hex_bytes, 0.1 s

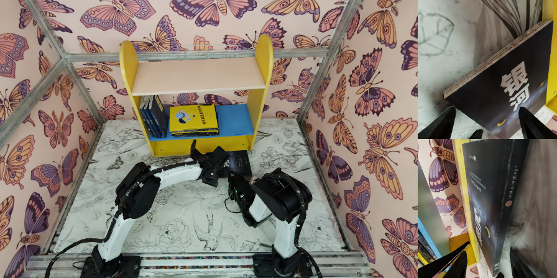R 89 852 477, -23 38 90, 5 92 -38, 48. L 21 851 503, 20 87 46, 32 -50 80, 75. Camera 882, -1 77 64, 100 1 0

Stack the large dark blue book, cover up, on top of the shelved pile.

7FC8037F78008008007C781882781280080080031F
